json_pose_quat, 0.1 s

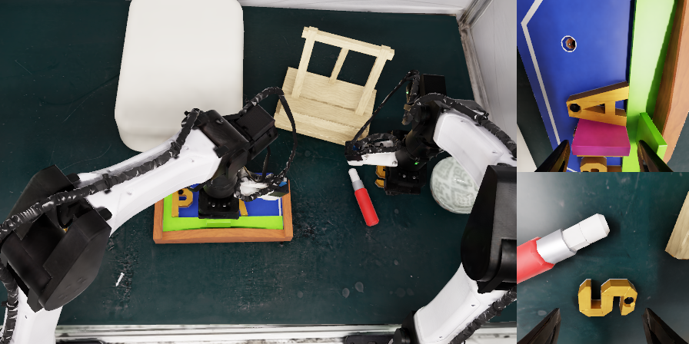R 337 -329 32, 4 0 -100, 98 -17 4, 76. L 274 13 57, 1 0 -100, -100 2 -1, 63. Camera -5 5 860, 38 -7 -92, -3 -100 7
{"right": {"position": [0.337, -0.329, 0.032], "rotation": [0.011, 0.764, 0.644, 0.014], "gripper": 0.076}, "left": {"position": [0.274, 0.013, 0.057], "rotation": [0.002, -0.699, 0.715, -0.004], "gripper": 0.063}}

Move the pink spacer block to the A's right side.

{"right": {"position": [0.343, -0.328, 0.020], "rotation": [0.003, 0.767, 0.641, 0.004]}, "left": {"position": [0.277, 0.009, 0.055], "rotation": [0.002, -0.696, 0.718, -0.005]}}
